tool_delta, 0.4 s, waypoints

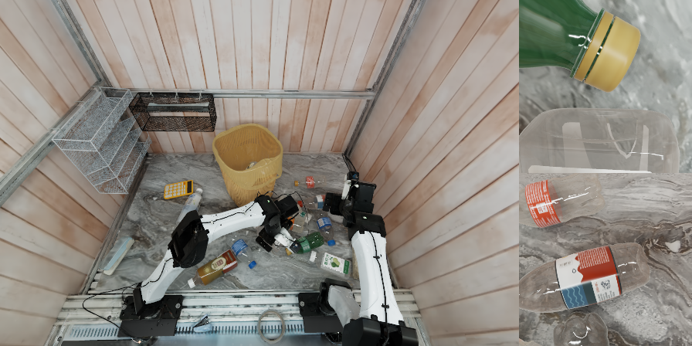R 302 659 421, 14 68 72, 98 0 -19, 95. L 76 822 345, 20 98 -1, -67 13 -73, 93. Camera 882, 1 77 64, 100 -1 0

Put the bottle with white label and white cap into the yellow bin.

R500500500500500500500 L496495531502498498501
